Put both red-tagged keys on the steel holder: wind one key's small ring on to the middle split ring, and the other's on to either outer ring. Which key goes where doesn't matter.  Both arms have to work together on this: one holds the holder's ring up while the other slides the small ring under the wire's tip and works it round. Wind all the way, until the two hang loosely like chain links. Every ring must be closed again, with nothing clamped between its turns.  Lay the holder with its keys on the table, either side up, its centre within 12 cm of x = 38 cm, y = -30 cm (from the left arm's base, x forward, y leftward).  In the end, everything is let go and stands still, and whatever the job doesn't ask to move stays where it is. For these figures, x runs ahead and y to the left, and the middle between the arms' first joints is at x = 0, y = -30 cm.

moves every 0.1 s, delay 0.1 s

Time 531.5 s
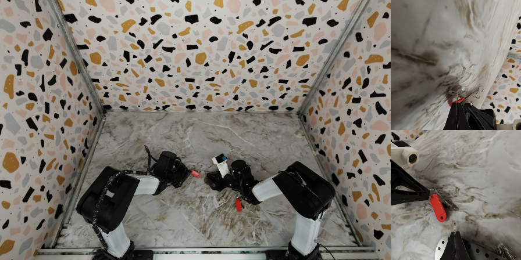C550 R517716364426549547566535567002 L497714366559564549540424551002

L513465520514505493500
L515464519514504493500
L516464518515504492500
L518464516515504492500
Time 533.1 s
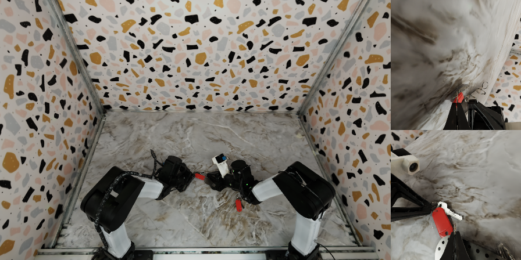C550 R517716365426549547566535567002 L503716362559564549542423549002

L514470512511502492500
L514469514511502492500
L514469514511502492500
L514469514511503492500
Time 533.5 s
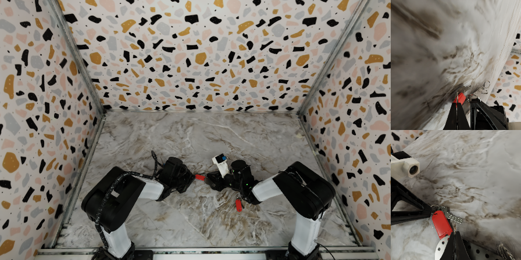C550 R517716365426549547566535567002 L503716362559564549542424549002

L514469514512503492500
L513470513511502492500
L512472512510502493500
L510476509508502494500
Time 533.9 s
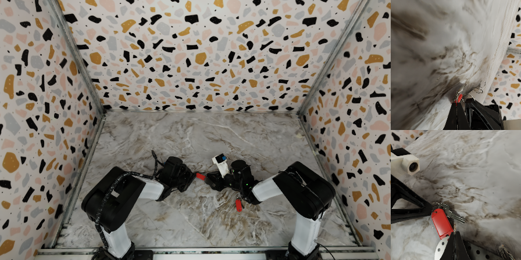C550 R517716365426549547566535567002 L504713364562559552539420545002

L507481507506502496500
L505485505504501497500
L502492503
L500498501
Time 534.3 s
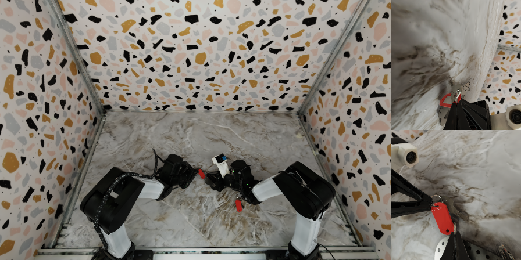C550 R517715365426549547566535567002 L506708366565554554537416540002

L499502499
L499502499
L499502499
L499502499
L499502499
L499502499
L499502499
L499502499
L499502499
L499502499
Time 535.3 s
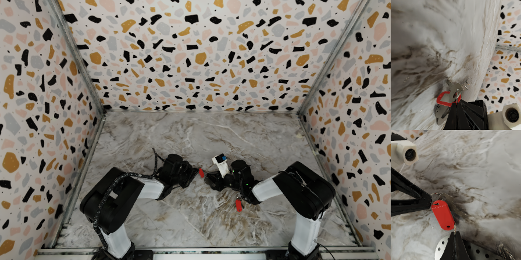C550 R517715365426549547566535567002 L506708366565554554537416540002

L499502500
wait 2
L498501499498500500500
L498500498497500499500
L496496500495499497500
L494492502493498495500
